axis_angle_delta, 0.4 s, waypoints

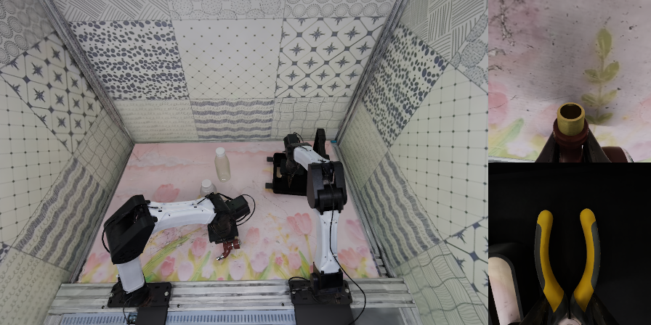R 492 -274 30, 26 -7 -96, -21 -98 2, 38. L 177 23 44, -2 -1 -100, 22 -98 0, 20. Camera -129 -58 879, 63 0 -77, -1 -100 -1

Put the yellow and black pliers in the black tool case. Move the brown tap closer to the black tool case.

right position: 1.7 -0.4 0.4; rotation: 0.00 -0.98 -0.18 3.6; gripper: 3.2
left position: 0.8 -2.2 -1.2; rotation: 0.04 -0.10 0.99 7.7; gripper: 1.5
